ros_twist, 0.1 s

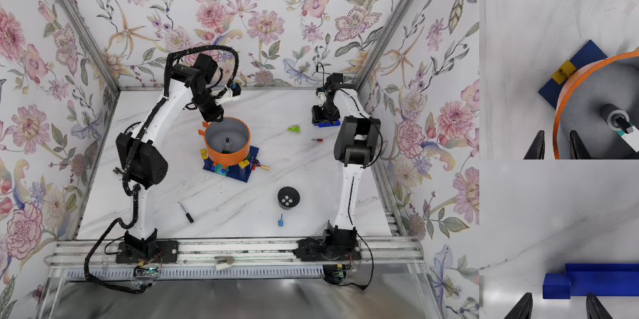R 528 -353 35, 24 2 -97, 9 -100 0, 47. L 414 67 209, 19 -33 -93, -91 -42 -4, 22. Camera -159 4 903, 50 -1 -87, -1 -100 0

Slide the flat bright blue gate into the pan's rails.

right_twist: {linear: {x: 0.008, y: -0.001, z: -0.032}, angular: {x: 0.00, y: 0.00, z: 0.00}}
right_gripper: {position: 0.048}
left_twist: {linear: {x: 0.000, y: 0.000, z: 0.000}, angular: {x: -0.01, y: -0.02, z: 0.00}}
left_gripper: {position: 0.023}
